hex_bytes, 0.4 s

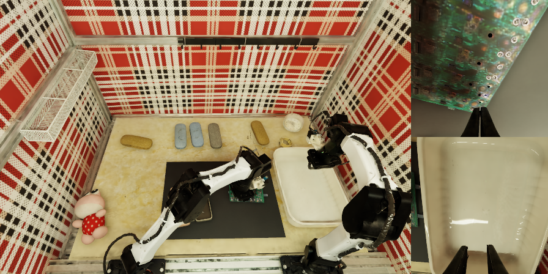R 431 720 452, -2 99 16, 99 0 11, 20. L 146 855 388, -6 100 -2, 31 0 -95, 4. Camera 895, 1 77 64, 100 -1 0

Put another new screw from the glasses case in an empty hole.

800800800800800800C8880A80680F800800800FFF
